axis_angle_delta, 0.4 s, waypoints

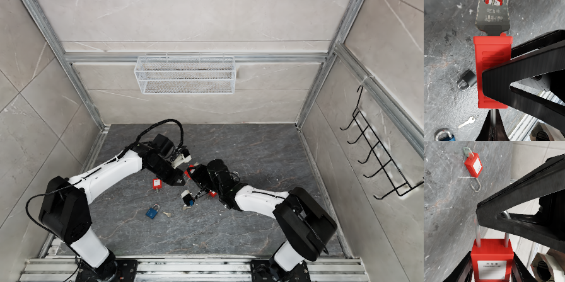R 323 16 156, 58 70 -42, 13 43 89, 38. L 283 56 146, -2 -51 -86, -58 -69 43, 3. Camera -120 -65 880, 65 0 -76, 0 -100 0

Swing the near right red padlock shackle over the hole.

right position: 0.1 -0.2 0.0; rotation: -0.95 0.08 0.31 0.5; gripper: 0.0
left position: -0.1 -0.2 0.0; rotation: -0.74 0.10 0.67 1.5; gripper: 0.0
